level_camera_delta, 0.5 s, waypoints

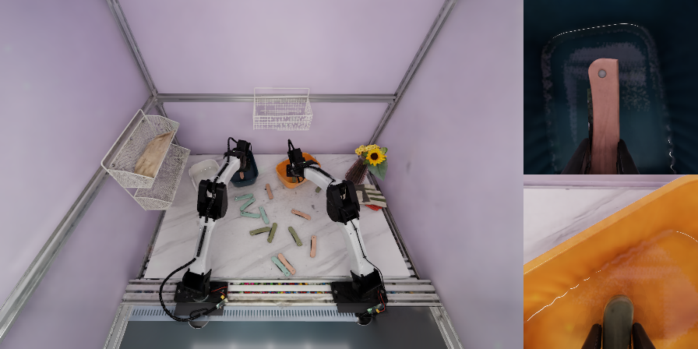R 180 847 707, 1 79 61, 100 -2 1, 23. L -118 826 714, -7 86 50, 99 3 10, 22. Camera 885, 0 78 63, 100 0 0

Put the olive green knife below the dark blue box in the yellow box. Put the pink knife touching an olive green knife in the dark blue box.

R500446474504499501519 L505518508500502498520
